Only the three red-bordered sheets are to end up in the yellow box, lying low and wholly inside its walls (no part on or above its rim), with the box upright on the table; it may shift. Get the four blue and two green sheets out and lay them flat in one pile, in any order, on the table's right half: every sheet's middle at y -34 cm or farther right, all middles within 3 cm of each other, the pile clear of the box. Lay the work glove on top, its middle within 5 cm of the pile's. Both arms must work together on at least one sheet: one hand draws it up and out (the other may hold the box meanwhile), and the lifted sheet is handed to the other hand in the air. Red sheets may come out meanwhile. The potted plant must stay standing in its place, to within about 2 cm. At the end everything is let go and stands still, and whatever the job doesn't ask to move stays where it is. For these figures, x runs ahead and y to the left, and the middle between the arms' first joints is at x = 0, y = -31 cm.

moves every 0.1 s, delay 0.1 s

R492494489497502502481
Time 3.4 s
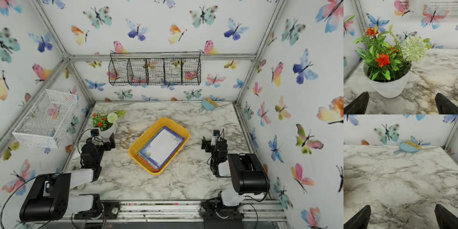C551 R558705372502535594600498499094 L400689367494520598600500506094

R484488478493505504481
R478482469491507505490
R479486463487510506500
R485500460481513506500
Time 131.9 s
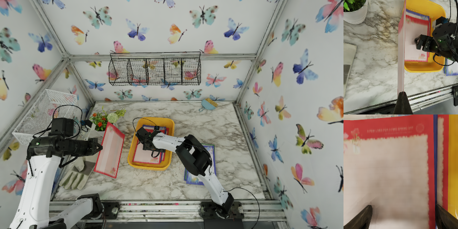C551 R472722366500592540599506488090 L416660331534584542593465494001

R498501495496497501500
R498501495496497501500
R497501494497497501500
R497501494497497501500
R498501495497497501500
R498478495496497501470
R498454494496497501470
R506435488497497500484
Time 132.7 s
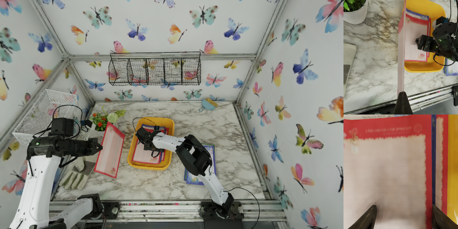C551 R472722366500592540599506488077 L416660331534584542593465494001

R513419486500498499500
R511427490503498501500
R515419487505498502500
R521418483505498501500
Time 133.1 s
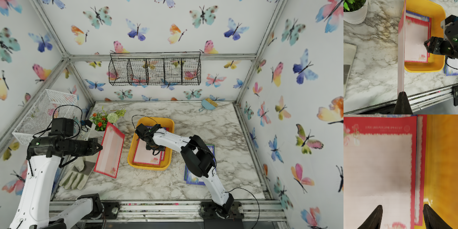C551 R477710360505595532599499489061 L416660331534584542593465494001

R517431487505499501500
R510445494506499502500
R503460501507499503500
R500468504507500503500
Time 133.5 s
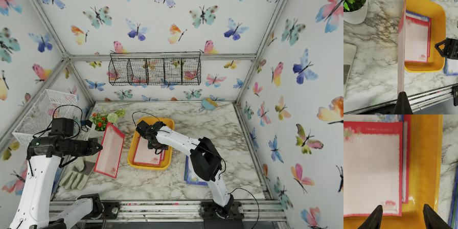C551 R481699355506595530599497490061 L416660331534584542593465494001

R499468505507500504500
R498468506507500504500
R497469506507500505500
R497474505506500505500
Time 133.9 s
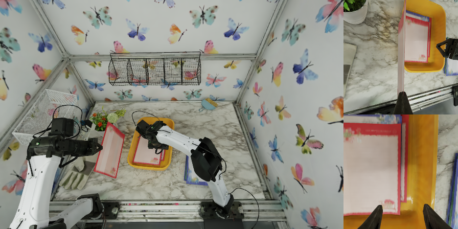C551 R481696355506595532599497490061 L416660331534584542593465494001

R499486503504500503500
R499497501
R499505500
R499506499
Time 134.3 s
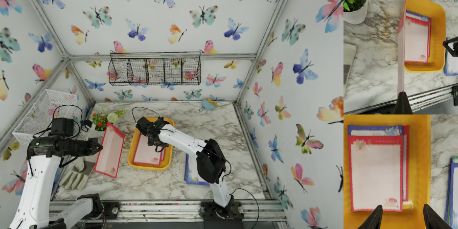C551 R481690356503593537599501489061 L416660331534584542593465494001

R500506500
R500506500
R500505500
R500505500
R500505500
R500505500
R500505500
R490515506499500498466
R480524512499500496466
R476524514499500497482
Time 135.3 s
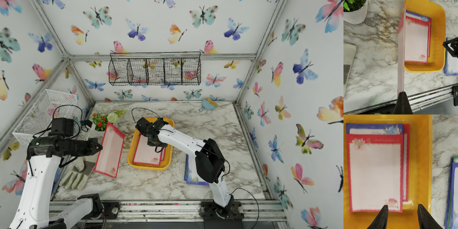C551 R480693357505593536599499490036 L416660331534584542593465494001

R474522515500500497500
R474517515501501497500
R476513516502501498500
R482522511501502497500
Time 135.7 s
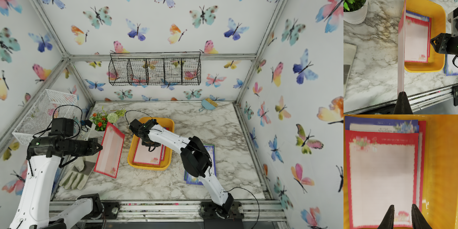C551 R471702363507593535599496491027 L416660331534584542593465494001

R490528506500502497500
R495521504500502498500
R497519503
R497516503502502501500
